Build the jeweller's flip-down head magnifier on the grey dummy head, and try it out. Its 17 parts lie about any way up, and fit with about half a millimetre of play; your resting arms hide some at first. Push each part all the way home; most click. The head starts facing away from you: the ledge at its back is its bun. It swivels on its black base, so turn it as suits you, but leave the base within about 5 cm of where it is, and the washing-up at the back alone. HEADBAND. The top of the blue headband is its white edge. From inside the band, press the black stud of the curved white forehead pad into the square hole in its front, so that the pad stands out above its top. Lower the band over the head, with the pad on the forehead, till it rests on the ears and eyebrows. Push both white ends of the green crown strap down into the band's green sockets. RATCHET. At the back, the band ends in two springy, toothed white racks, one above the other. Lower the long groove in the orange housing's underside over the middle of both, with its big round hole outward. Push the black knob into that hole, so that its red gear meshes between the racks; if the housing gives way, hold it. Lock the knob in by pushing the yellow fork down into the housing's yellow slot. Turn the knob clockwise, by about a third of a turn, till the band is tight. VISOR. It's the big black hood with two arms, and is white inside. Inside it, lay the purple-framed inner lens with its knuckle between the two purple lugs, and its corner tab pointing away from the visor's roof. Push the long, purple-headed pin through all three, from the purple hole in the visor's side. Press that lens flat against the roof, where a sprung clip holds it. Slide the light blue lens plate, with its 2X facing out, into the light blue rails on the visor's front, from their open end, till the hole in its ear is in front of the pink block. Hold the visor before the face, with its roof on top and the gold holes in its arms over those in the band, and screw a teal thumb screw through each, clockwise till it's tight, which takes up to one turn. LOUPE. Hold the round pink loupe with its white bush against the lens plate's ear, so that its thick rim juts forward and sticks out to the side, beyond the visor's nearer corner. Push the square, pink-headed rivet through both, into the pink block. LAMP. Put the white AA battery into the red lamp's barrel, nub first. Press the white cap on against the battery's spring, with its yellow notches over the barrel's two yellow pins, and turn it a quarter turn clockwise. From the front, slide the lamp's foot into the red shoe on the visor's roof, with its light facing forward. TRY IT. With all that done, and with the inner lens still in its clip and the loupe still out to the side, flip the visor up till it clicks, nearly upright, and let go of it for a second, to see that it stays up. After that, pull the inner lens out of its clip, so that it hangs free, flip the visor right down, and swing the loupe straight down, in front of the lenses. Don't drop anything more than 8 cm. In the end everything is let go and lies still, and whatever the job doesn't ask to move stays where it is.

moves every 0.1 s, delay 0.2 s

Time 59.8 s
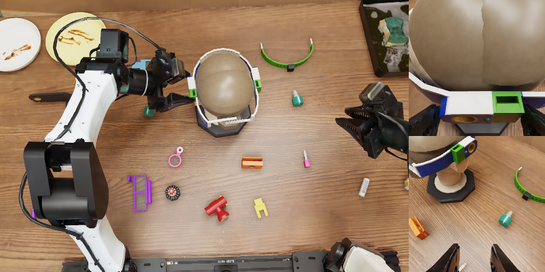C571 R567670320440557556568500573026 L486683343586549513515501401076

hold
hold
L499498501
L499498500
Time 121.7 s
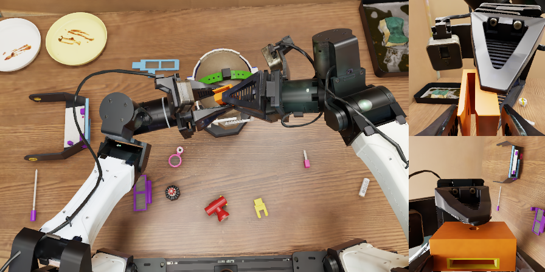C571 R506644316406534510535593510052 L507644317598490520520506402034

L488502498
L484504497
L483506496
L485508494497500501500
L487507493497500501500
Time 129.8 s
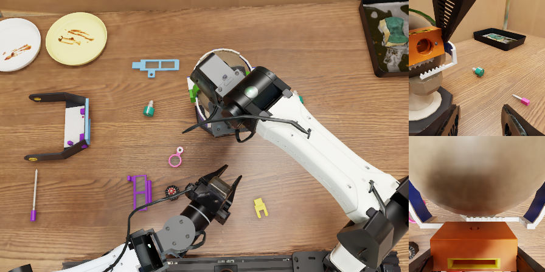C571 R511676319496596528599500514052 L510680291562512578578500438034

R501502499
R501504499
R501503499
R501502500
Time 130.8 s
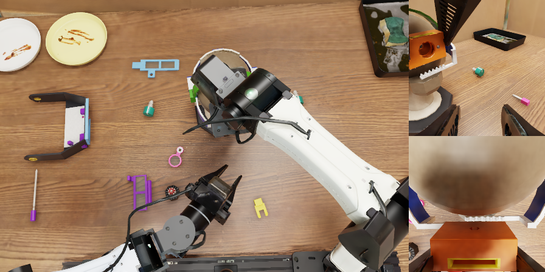C571 R511677319497596528599500513052 L510680291562512578578500438034

R501506500
R501503500
hold
hold
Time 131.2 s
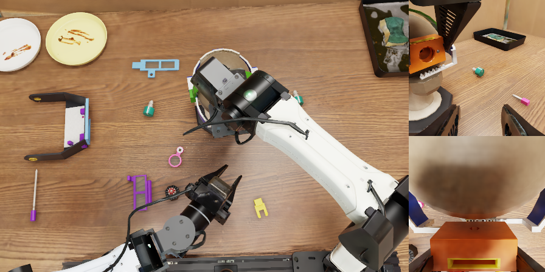C571 R511678319496596528599500513052 L510680291562512578578500438034

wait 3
R500501500
R500501500
R499505500
R499509500
R500512500
R500512500
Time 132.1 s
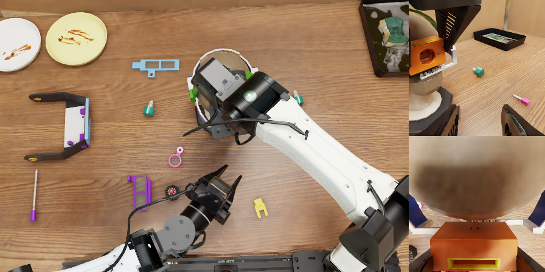C571 R511679319496596528599500513052 L510680291562512578578500438034

R500508500
R500506500
R500507500
R500508500
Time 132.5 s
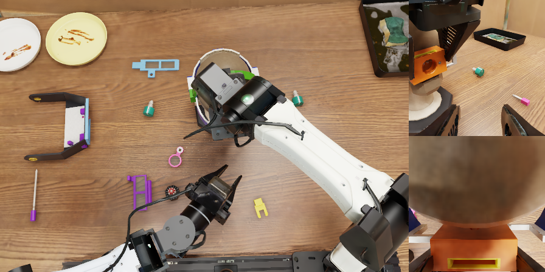C571 R511683319496596528599500513052 L510680291562512578578500438034

R501508499
R501507498499499499490
R501505498
R501505498
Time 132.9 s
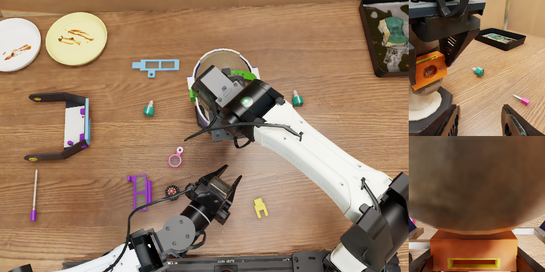C571 R511685319496596528599500513052 L510680291562512578578500438034

R501505498
R501505498
R501505498
R501505498
R501505499
R501505499
R501505499
R501505499
R501505499
R500501499499500500490
R499498500500500501490
R499498500500500501531
R499498500500500501531
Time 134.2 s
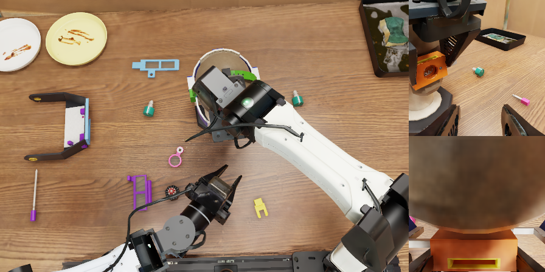C571 R511685319496596528599500513052 L510680291562512578578500438034

R499498500500500501524
R498496501
R497496501
R497496501
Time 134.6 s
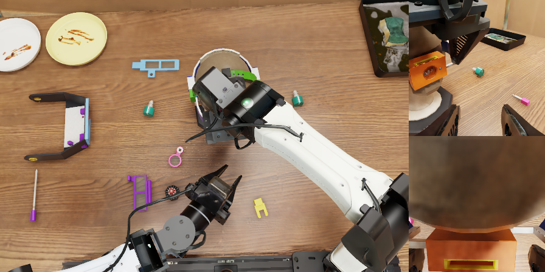C571 R511686319496596528599500513081 L510680291562512578578500438034

R498496501
R498496501
R498496501
R498496502
R499496502
R499496502
R499497501
R499498501
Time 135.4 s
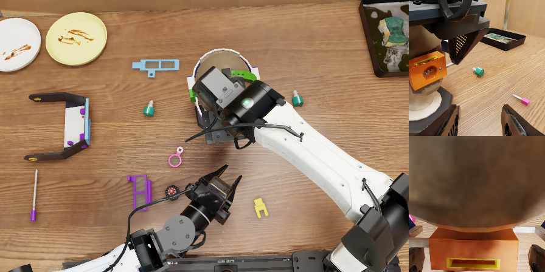C571 R511685319496596528599501513081 L510680291562512578578500438034

hold
hold
hold
hold
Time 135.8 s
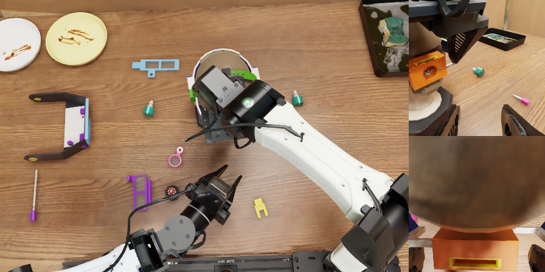C571 R510685319495596528599501513081 L510680291562512578578500438034

R504485497
R508471494499499501500
R508462495500498502500
R518468503500494506500 L501505505498499505500
R529478509498490509500 L501509510495498510500
R536487510496487509500 L501508514494498511500
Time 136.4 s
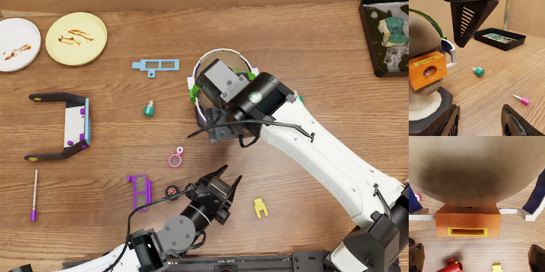C571 R513677317495596526599501514081 L510680291562514578578500438034

R537492506497483510500 L499506516494498511500
R535496502498480511500 L497508516492498511500
R529500498499481510500 L497509514493499510500
R528502497502480511500 L495511513492499511508
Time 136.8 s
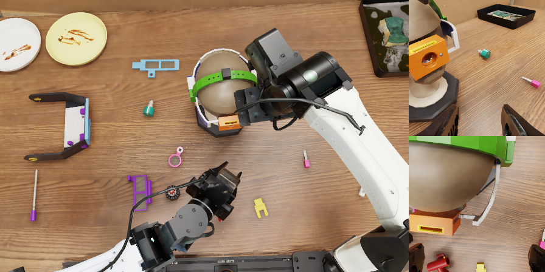C571 R526669323483595525597512521081 L510685294556530577579507439034

R529504496505479512500 L492514513490498513508
R522504496504482510500 L493511511492499510500
R521503494508481511500 L491510511491498509500
R523504494511480512500 L486515510488498512500
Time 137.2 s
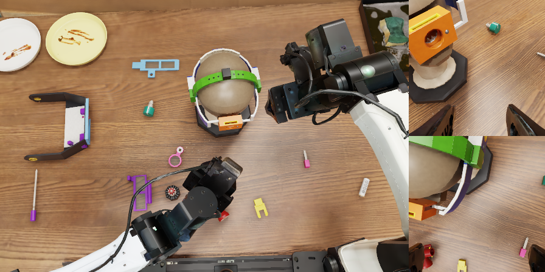C571 R539667325470592526592521534081 L508689298548546574579513440042

R530506492515481511500 L482518509485498514507
R528505492518481511500 L481517507484498513507
R523506489520481509500 L480516504483497511506
R522507489521482508500 L479517502483497511500
